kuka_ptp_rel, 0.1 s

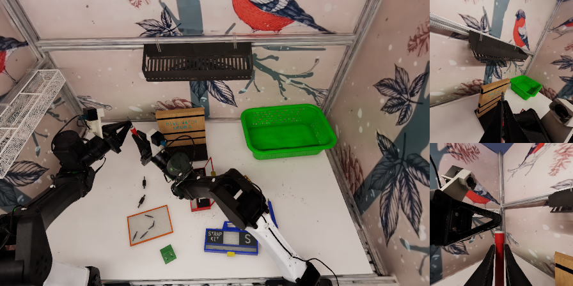R joints 49 142 96 71 -3 3, 430 198 259, 56 71 42, 79 -61 -3, 13. L joints 3 84 49 38 42 -17, 435 219 307, 78 -62 3, -61 -75 27, 4. Camera -116 -58 876, 63 0 -77, -2 -100 -1

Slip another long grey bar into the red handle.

R: GRIP(0.0)
L: PTP_REL {A1 -0.10, A2 0.09, A3 -0.46, A4 0.46, A5 -0.10, A6 0.02}
L: GRIP(0.0)
